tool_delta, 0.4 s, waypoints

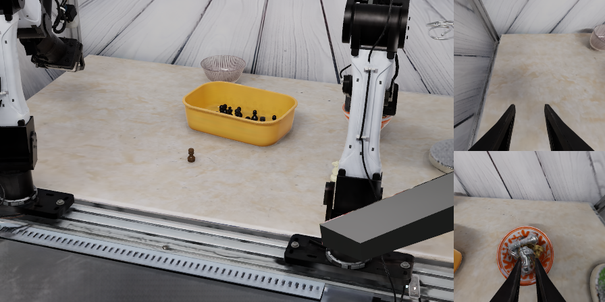R 310 641 1421, 20 51 84, 97 -1 -23, 23. L -362 620 1591, 23 65 73, 95 0 -30, 43. Camera 731, 0 47 88, 100 0 0

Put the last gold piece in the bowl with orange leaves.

R441504340491476506499 L500500500500500500501
